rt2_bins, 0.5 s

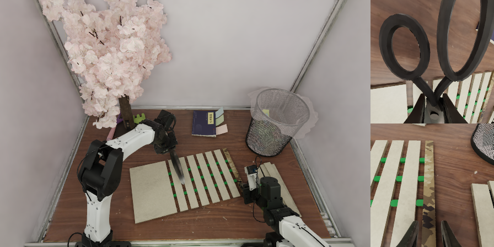R 252 -252 48, 76 19 -63, 26 -97 2, 28. L 406 75 81, 27 -28 -92, 32 -88 35, 23. Camera -148 24 888, 66 -1 -75, 0 -100 2

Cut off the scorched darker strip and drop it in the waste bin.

0 128 128 128 128 128 128 176 139 110 122 123 124 119 255
